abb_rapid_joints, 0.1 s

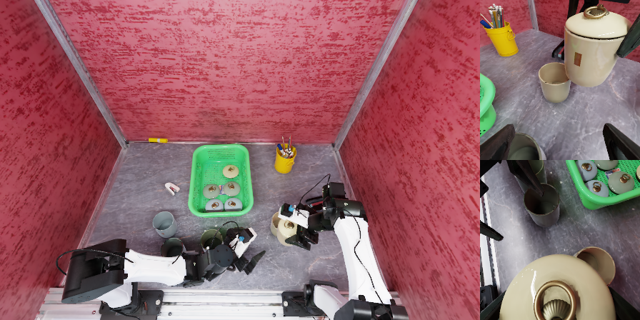R joints -7 66 58 -75 -37 -80, 198 -229 187, 15 58 -80, 97 -25 0, 81. L joints -75 92 38 33 -21 -9, 166 -102 141, 56 -75 -35, -80 -60 1, 88. Camera -96 -51 923, 62 0 -78, 1 -100 1
T_ROB_R: MoveAbsJ [-6.6,65.9,57.7,-75.5,-36.7,-79.9], vmax, fine, tool0;
T_ROB_R: g_MoveTo 81.2;
T_ROB_L: MoveAbsJ [-75.4,92.3,37.6,33.2,-21.0,-8.8], vmax, fine, tool0;
T_ROB_L: g_MoveTo 87.9;

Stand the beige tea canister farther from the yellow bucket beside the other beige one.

T_ROB_R: MoveAbsJ [-12.6,68.6,50.9,-79.5,-40.4,-100.5], vmax, fine, tool0;
T_ROB_R: g_MoveTo 40.5;
T_ROB_L: MoveAbsJ [-74.9,101.4,39.9,46.8,-9.7,-3.0], vmax, fine, tool0;
T_ROB_L: g_MoveTo 88.6;
